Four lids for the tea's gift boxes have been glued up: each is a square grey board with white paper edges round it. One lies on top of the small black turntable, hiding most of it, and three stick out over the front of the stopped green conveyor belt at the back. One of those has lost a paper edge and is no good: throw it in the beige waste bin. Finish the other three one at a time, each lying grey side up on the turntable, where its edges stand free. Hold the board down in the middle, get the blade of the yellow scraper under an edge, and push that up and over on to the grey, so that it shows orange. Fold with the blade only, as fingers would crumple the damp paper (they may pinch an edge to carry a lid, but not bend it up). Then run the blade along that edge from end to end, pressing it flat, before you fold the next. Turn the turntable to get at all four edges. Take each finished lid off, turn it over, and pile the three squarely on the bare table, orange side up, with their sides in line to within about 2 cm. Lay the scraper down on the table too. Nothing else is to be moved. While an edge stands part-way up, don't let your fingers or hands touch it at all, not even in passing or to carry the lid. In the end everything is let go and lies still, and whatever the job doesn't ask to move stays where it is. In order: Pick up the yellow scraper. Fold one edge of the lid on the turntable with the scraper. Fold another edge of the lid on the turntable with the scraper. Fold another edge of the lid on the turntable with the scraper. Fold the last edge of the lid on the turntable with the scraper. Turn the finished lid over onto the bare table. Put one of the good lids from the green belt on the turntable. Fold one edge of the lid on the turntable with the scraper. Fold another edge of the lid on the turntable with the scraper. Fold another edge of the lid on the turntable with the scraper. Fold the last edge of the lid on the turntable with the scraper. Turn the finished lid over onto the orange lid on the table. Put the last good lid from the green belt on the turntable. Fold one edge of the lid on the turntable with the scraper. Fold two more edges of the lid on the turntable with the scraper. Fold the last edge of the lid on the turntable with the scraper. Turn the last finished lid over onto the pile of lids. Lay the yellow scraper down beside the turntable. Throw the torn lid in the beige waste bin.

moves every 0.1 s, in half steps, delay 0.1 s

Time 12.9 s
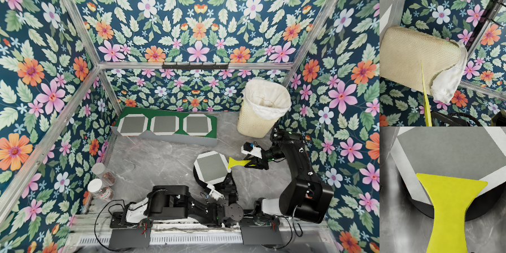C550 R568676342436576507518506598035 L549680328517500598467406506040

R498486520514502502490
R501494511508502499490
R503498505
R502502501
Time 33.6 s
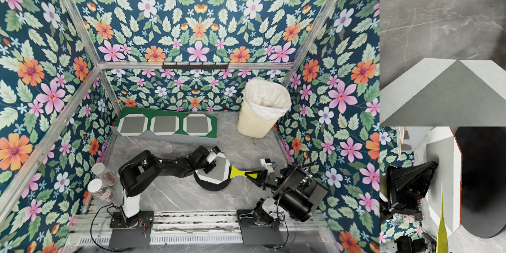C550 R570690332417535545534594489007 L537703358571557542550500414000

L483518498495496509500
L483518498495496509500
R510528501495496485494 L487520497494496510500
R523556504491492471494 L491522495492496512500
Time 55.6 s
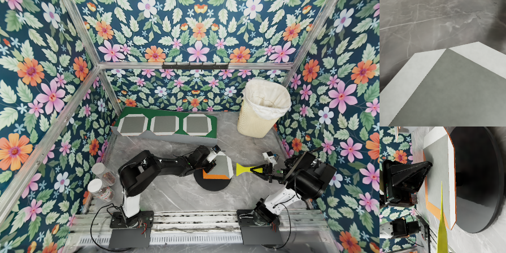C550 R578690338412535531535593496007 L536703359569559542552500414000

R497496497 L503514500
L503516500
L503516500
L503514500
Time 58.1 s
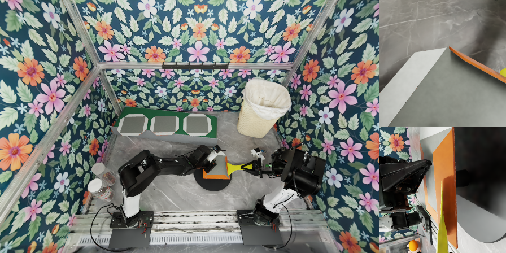C550 R568694343409537518536593494007 L536703359568561541552501414000

R499510523510502495494 L498520493498498506500
R501502514510502498494 L498520493496498505500
R504496525510502495494 L498520493496498505500
R505494539509500492494 L498520493496498505500
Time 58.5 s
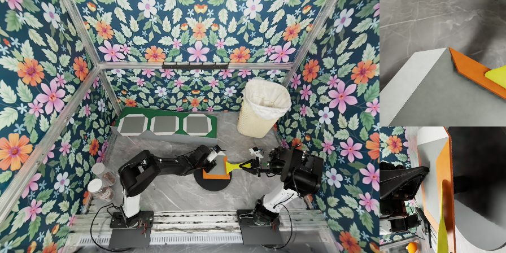C550 R567695345409537518537593493007 L536703359568561541552501414000

R506494563511500488494 L498520493498498506500
R508494579513500485494 L498520493498498506500
R507496583513498485494 L498520493498498506500
R508500584512498484494 L498520493496498505500
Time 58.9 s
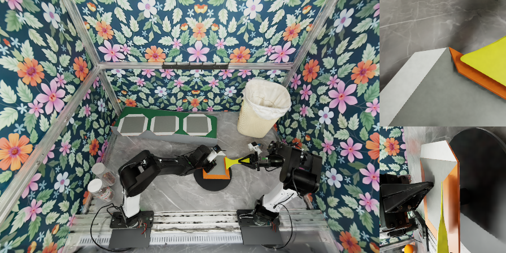C550 R566692354410541517541591496007 L536703359568561541552501414000

R507504568513496485494 L507500498501498498500
R509508550513496485494 L514480502505498491500
R508516521511498488494 L523452510510498482500
R508520499509498489494 L534424516517498472500
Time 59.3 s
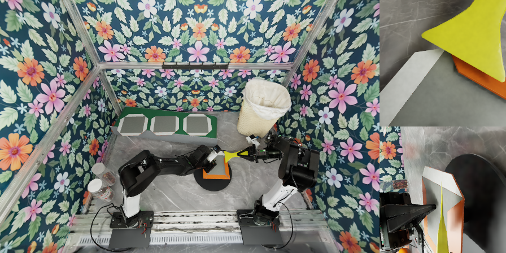C550 R566691361411543516544590499007 L536703359568561541552501414000

R508520497509498492494 L545398521522498463500
R507518498509498492494 L553372528530498454500
R509512505511498491494 L560352531532498448500
R509512505511500491494 L568332535537498442500
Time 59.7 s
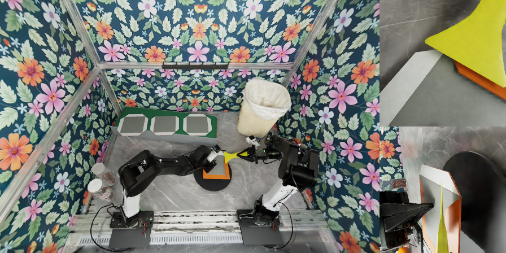C550 R566692360411544516544590498007 L536703359568560542553500415000

R510512506511500491494 L555338522536500444500
R510512506512500492494 L540348506532500448500
R508508507512500492494 L517362483530502454500
R506504505510498495494 L504362469527502457500
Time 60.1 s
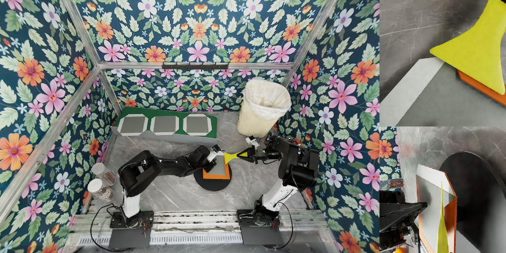C550 R566694360412545516546589500007 L535703358569557544554501416000

R505500504507498495494 L501362466526502459500
R503498503 L504370471524502460500
R503498503 L515388492522500463500
R503496503 L525404508519500466500
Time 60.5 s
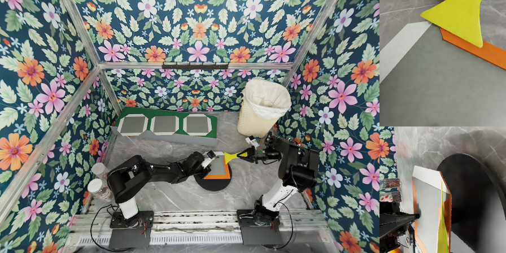C550 R567694360413546516547588503007 L528703350568559543553501415000

R502498501 L534416519519500469500
L534428522517500472500
L529442515513502479500
L525456508508502485500
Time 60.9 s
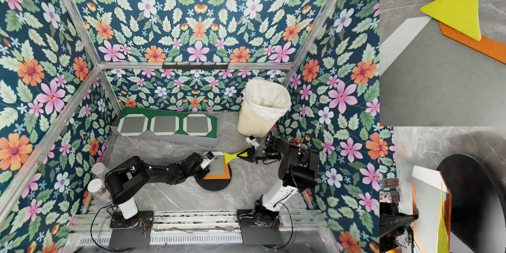C550 R567694360413546517547588503007 L527703350569559543553501415000

L514476502502502494500
L502498494497502503500
L498510493495502506500
L492522488491502511500
L492522488492502509500
L492522488492502509500
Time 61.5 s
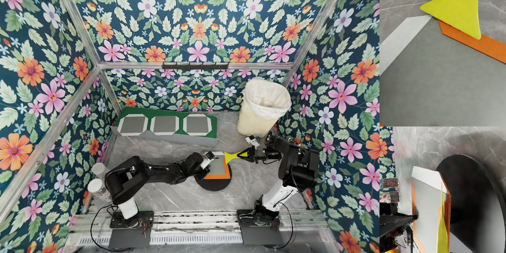C550 R567694360413547517548588504007 L527703350568559543553501415000

L492520488493502508500
L492520488493502508500
L492520488493502508500
L492520488493502508500
L492520488493502508500
L492520488493502508500
L492522488493502508500
L492520488493502508500
L492520488493502508500
L492520488493502508500
L492520488493502508500
R498508499 L492520488493502508500
R497518497500496500494 L492520488493502508500
R496518480492494501494 L492520488493502508500
R493520465483494501494 L492522488493502508500
R495520448480494501494 L492520488493502508500
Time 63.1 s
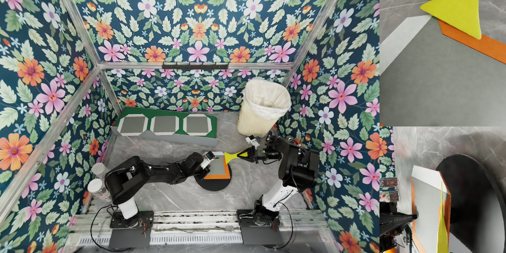C550 R567694359413547515548588504007 L527703350568560543553501415000

R496520438479496500494 L492522488493502508500
R498518426484496500494 L492520488493502508500
R496516422491494498494 L492520488493502508500
R496514417494494498494 L492520488493502508500
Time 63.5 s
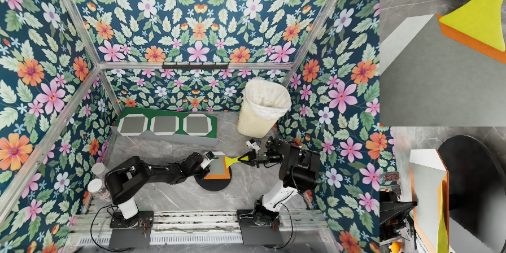C550 R567694352413547513547588500007 L527703350568560543553501415000

R496516417493494499494 L492522488493502508500
R496516417493492499494 L492522488493502508500
R494516415493492499494 L492520488493502508500
R494516413493490496494 L492522488493502508500
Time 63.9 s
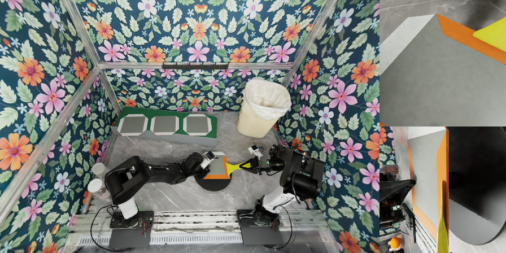C550 R567695342412546514546589500007 L527703350568559543553501415000

R494514410493488496494 L492522488493502508500
R491508410493488499494 L492520488493502508500
R490504409495486503494 L492520488493502508500
R491482423497488513494 L492522488493502508500
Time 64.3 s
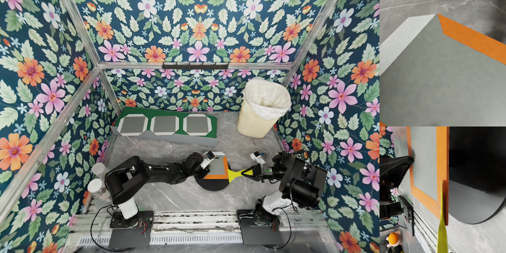C550 R567694332413546515547588501007 L527703350568559543553501415000

R492462440499488523494 L492520488493502508500
R498456463500492527494 L492520488493502508500
R501460477498494527494 L492520488493502508500
R514480491495506517494 L492520493493502508500
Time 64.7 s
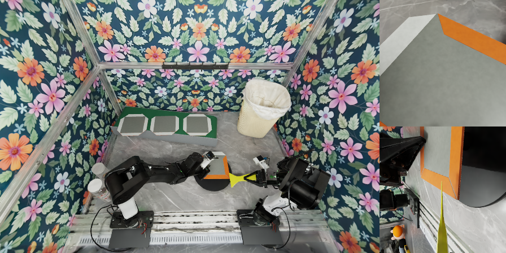C550 R569691327410541515542591505007 L527703350568559543553501415000

R522496493489514509494 L494520500493502508500
R531502495486526507494 L496520507493502508500
R537508500485534505494 L500518516495502506500
R529504509488534508494 L504518520496500505500
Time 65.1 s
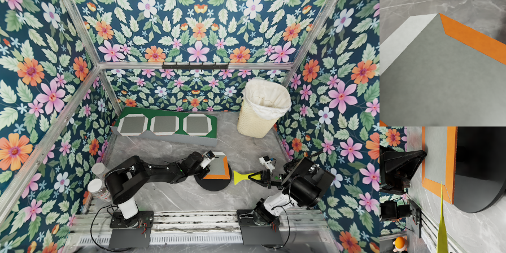C550 R575690329412539526541591502007 L527703351568560542552500415000

R518502516488530511494 L508516521
R497496521492518515494 L511516518
R482490527495514517494 L514514518497502503500
R474490520495506514494 L517514515
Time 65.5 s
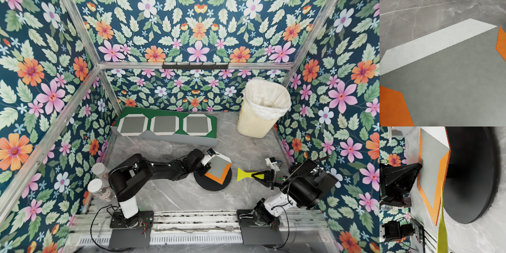C550 R579691331416539537540592495007 L529703355567560543553501415000

R470494513495498512494 L521512513
R476496506494498510494 L523512510499502502500
R483500501494500510494 L525512508
R490500499495504509494 L526514504
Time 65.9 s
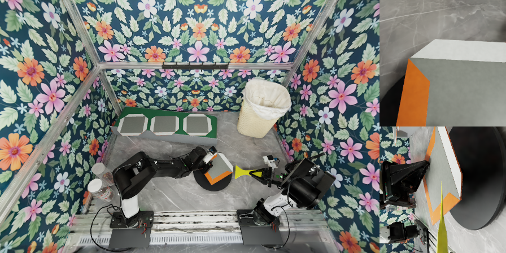C550 R576689333414537536538593495007 L532703357568560543553501415000

R490500499495504509494 L530514502
R490500499495502509494 L527514500
R490502499495502509494 L524514500
R491502498495502506494 L516514500
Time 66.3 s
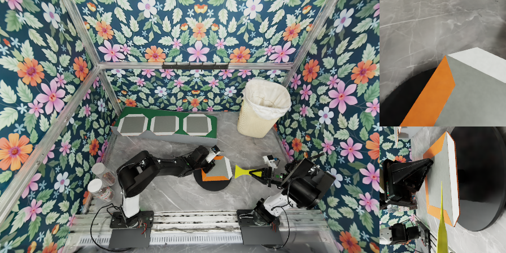C550 R576689334414536537536593495007 L535703358568560542552500415000

R494502498495500506494 L510514501
R496502499 L504514501
L504514501
L504514501
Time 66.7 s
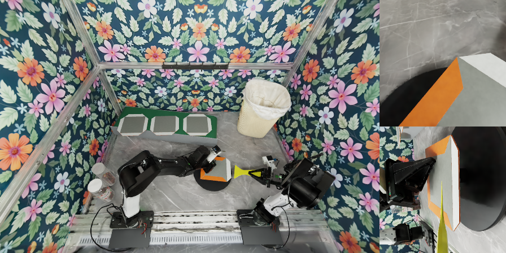C550 R575689333413534536534594493007 L536703358568560542552500414000

L504514501
L504514501
L504514501
L504514501
L504514501
L506514500
L506514500
L504514501
R510526495496494486494 L503516500
R518554492494486471494 L501518498498498506500
R521568494491484465494 L500520494496498507500
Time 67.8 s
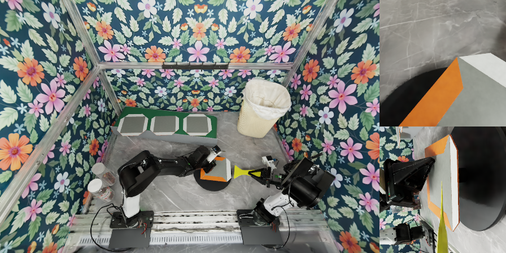C550 R575692333414537535537593492007 L536703358568560542552500414000

R518570500490484462494 L498520493495498509500
R504548514494490476494 L498520493495498509500
R490526526496496489494 L498520493495498509500
R480504525500498500494 L498520493496498507500
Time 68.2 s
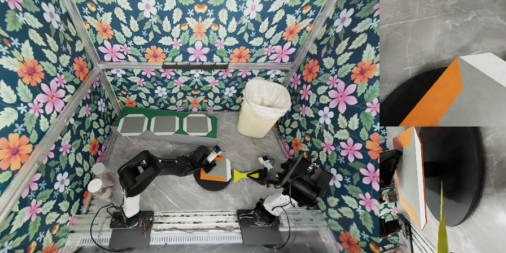C550 R575699334416548526548587493007 L536703358568561541552500415000

R477490523502500507494 L498520493496498507500
R479474511505500512494 L498520493496498507500
R482464500507500517494 L498520493496498507500
R484460497505502518494 L498520493496498507500
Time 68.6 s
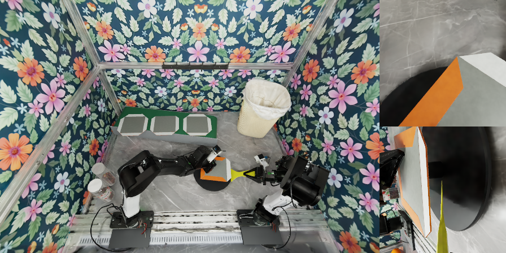C550 R571698336414546524545589493007 L536703358568561541552500415000

R484460497505504518494 L498520493496498507500
R486470507505506515494 L498520493498498506500
R488476516505506512494 L498520493498498506500
R486486525505506510494 L498520493496498505500
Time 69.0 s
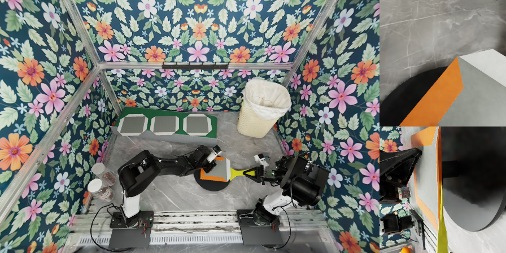C550 R569694336412539525539592495007 L536703358568561542552501415000

R484492534503506508494 L498520493498498506500
R487498539503506505494 L498520493496498505500
R489504543503506503494 L498520493496498505500
R493506542504506498494 L498520493496498505500
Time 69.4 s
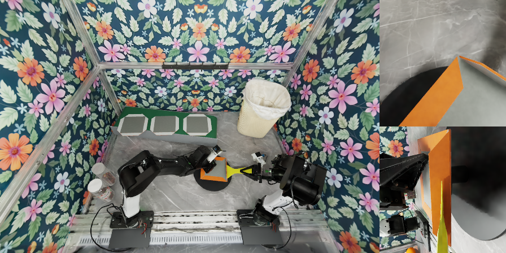C550 R566694339410537524536593494007 L536703358568561542552501415000

R494508537505504497494 L498520493496498505500
R498504527505504497494 L498520493498498506500
R500498516504502498494 L498520493498498506500
R504492520505502497494 L498520493498498506500
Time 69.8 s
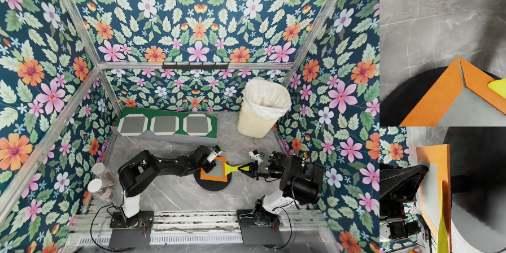C550 R564696342410537524536593492007 L536703358568561542552501415000

R506488527507502495494 L498520493496498505500
R510486552508502488494 L498520493496498505500
R515484574510500482494 L498520493498498506500
R517482587513498479494 L498520493498498506500
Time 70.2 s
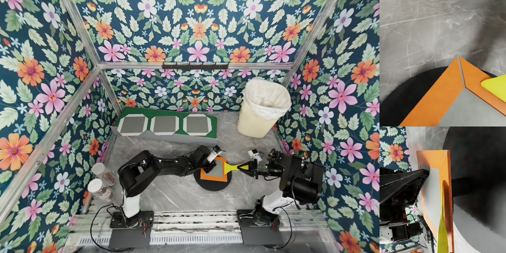C550 R564694346411538524537592492007 L536703358568561542552501415000

R517484587514498478494 L498520493496498505500
R514494568511498481494 L498520493496498505500
R512500550510498482494 L498520493498498506500
R510504522508498488494 L498520493496498505500
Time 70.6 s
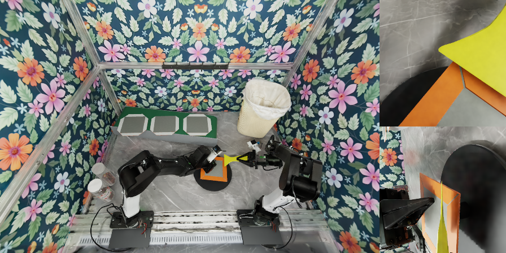C550 R565692355413543523544590496007 L536703358568561542552501415000

R507508504508500491494 L498520493496498505500
R509506502507500492494 L498520493496498505500
R509506502507500492494 L498520493496498505500
R510500506509500492494 L498520493496498505500
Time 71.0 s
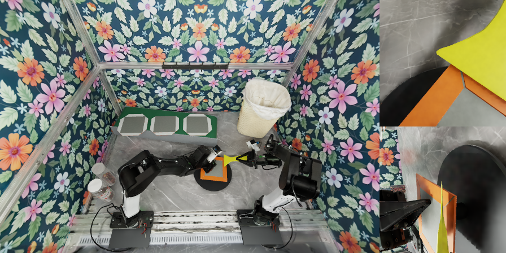C550 R564693355413544522544590496007 L536703358568561542552501415000

R509500508509500492494 L498520493496498505500
R509500508509500492494 L498520493498498506500
R509500508509500492494 L498520493498498506500
R509498508509500492494 L498520493496498505500
R508498507508500494494 L498520493496498505500
R503496505507500495494 L498520493496498505500
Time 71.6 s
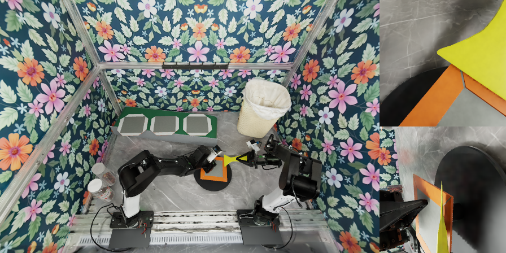C550 R565694355414546523547588498007 L536703358567561542552501415000

R502496504 L498520493498498506500
L498520493496498505500
L498520493496498505500
L498520493496498505500
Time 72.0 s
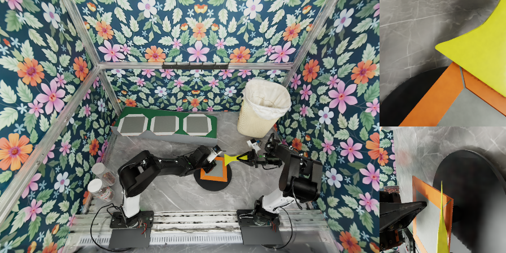C550 R565693356415547524548588500007 L536703358567561542552501415000

L498520493498498506500
R500510494 L498520493496498505500
R499520489496498502494 L498520493498498506500
R495522469487498502494 L498520493496498505500
R494518455479498503494 L498520493496498505500
